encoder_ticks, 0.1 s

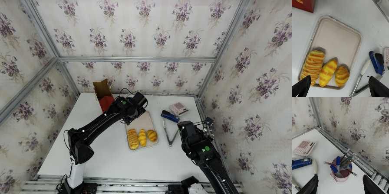R joints 19 52 59 -60 54 46, 227 -361 278, 62 -63 -46, -71 -71 0, 70. L joints -45 119 125 -72 -16 -80, 370 0 210, 46 -5 -89, 55 -77 33, 87. Camera -87 -67 873, 68 0 -73, 1 -100 1
2269,2642,2724,1360,2667,2571,70,1530,3400,3465,1223,1868,1139,87

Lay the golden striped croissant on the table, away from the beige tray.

2269,2642,2724,1360,2667,2571,70,1498,3476,3529,1184,1938,1034,88
